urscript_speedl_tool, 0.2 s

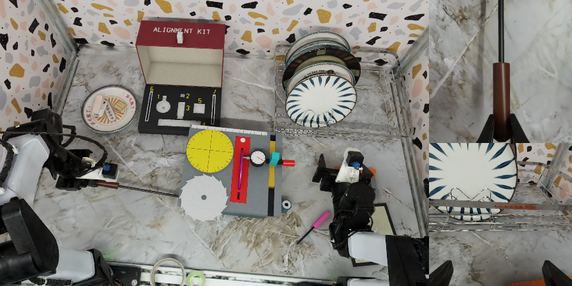R 360 799 330, 17 26 95, 99 -5 -16, 93. L -311 794 266, 28 96 -4, -11 -1 -99, 17. Camera 887, 1 90 43, 100 -1 0

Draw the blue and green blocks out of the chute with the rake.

speedl(in_tool([0.000, 0.000, 0.000, 0.00, 0.00, 0.00]), a=5) # right
rq_move(0) # right
speedl(in_tool([0.011, 0.002, 0.039, -0.01, 0.11, 0.02]), a=5) # left
rq_move(255) # left
